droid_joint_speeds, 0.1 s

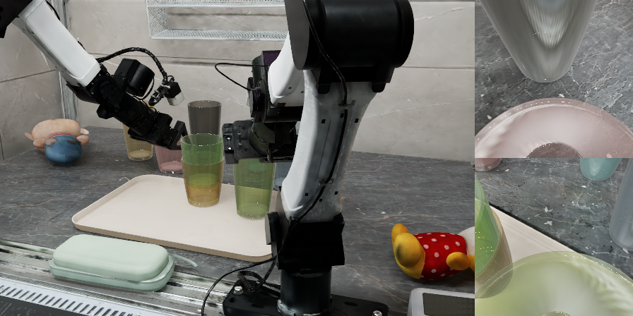R joints 27 64 25 4 -3 -1, 294 -149 121, 71 40 -58, 49 -87 -1, 82. L joints -23 113 61 13 -1 1, 477 107 70, 72 -30 -63, -39 -92 0, 91. Camera -551 -403 403, 90 31 -31, 32 -95 0

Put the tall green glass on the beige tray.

[0.01, -0.02, -0.01, -0.01, 0.02, 0.01, 0.56, 0.00, 0.00, 0.00, 0.00, 0.00, 0.00, 0.00]
